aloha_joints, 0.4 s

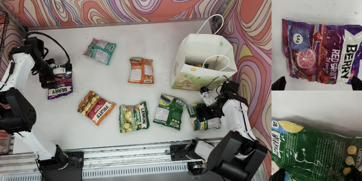R joints -29 78 40 -52 0 -43, 170 -401 35, 1 0 -100, 23 -97 0, 93. L joints 6 118 96 -68 0 86, 392 344 73, -1 0 -100, -98 -18 1, 93. Camera 31 -43 890, 31 -2 -95, -7 -100 0
[0.098, 2.067, 1.676, -1.182, -0.007, 1.492, 0.99, -0.514, 1.354, 0.702, -0.912, 0.000, -0.747, 0.99]

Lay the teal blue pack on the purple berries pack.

[0.044, 2.103, 1.869, -1.308, 0.068, 1.285, 1.00, -0.520, 1.387, 0.666, -0.852, 0.000, -0.761, 1.00]
